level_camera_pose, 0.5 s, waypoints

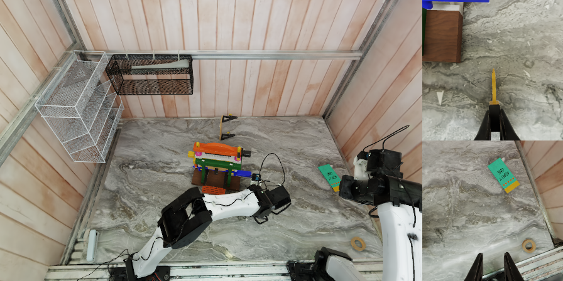R 438 656 330, 15 88 45, 95 0 -32, 24. L 163 854 369, 2 89 46, 100 3 -9, 10. Camera 887, 0 78 63, 100 0 0
R609664332515588545595500468024 L541713342502589546600503491010

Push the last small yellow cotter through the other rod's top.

L542710344503587550600501492000
